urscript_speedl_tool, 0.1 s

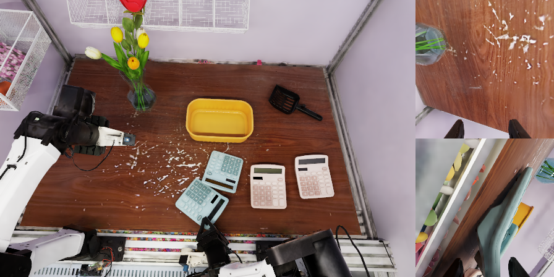R 22 808 93, -19 48 85, -49 -80 34, 45. L -291 650 319, 1 92 39, -12 39 -91, 44. Camera 840, 2 90 44, 100 -2 0

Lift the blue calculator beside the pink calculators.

speedl(in_tool([0.000, 0.000, 0.000, 0.00, 0.00, 0.00]), a=5) # right
rq_move(130) # right
speedl(in_tool([0.000, 0.000, 0.000, 0.00, 0.00, 0.00]), a=5) # left
rq_move(128) # left
